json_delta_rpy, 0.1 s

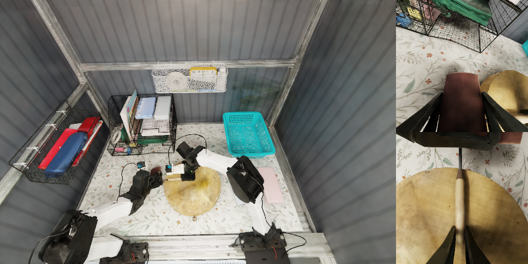R 305 35 60, -3 39 -92, 100 0 -3, 14. L 333 192 67, 79 -13 -59, 6 -95 30, 66. Camera -100 -36 899, 65 -3 -76, -8 -100 -3

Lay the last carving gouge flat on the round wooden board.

{"right": {"position": {"x": -3.5, "y": -5.2, "z": -8.1}, "rotation": {"roll": -1.7, "pitch": 1.1, "yaw": -0.1}, "grip": 0.00}, "left": {"position": {"x": 5.9, "y": -2.4, "z": -10.7}, "rotation": {"roll": 0.1, "pitch": 0.4, "yaw": 0.1}, "grip": 0.56}}
